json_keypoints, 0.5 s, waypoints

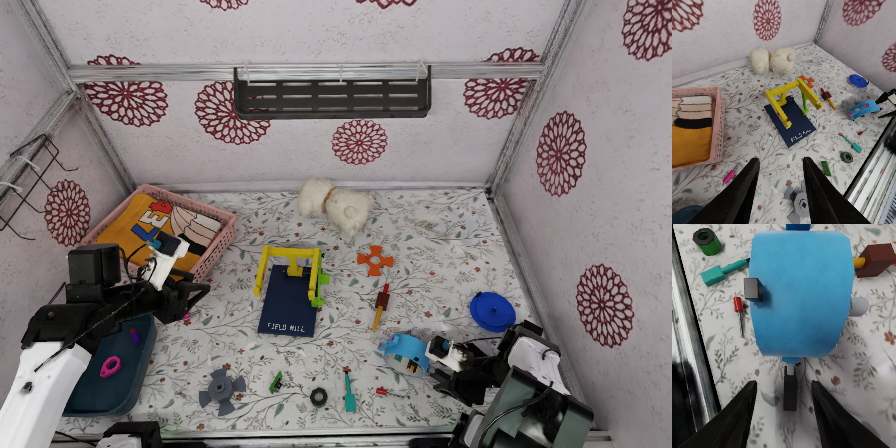R 151 -290 47, 23 56 -79, 91 -40 -2, 54. L 261 212 260, 59 -56 -57, -62 -78 12, 45. Camera -136 -55 900, 65 -1 -76, -2 -100 0
{"right": {"points": [123.3, -357.5, 142.1, 117.3, -275.1, 47.4, 185.3, -305.2, 46.2]}, "left": {"points": [189.1, 280.1, 328.4, 240.5, 187.2, 263.7, 280.5, 237.4, 255.8]}}

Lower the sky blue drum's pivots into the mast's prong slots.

{"right": {"points": [129.4, -352.8, 117.5, 126.0, -272.4, 21.1, 193.5, -304.0, 21.1]}, "left": {"points": [189.0, 280.2, 328.1, 240.3, 187.2, 263.5, 280.4, 237.4, 255.6]}}
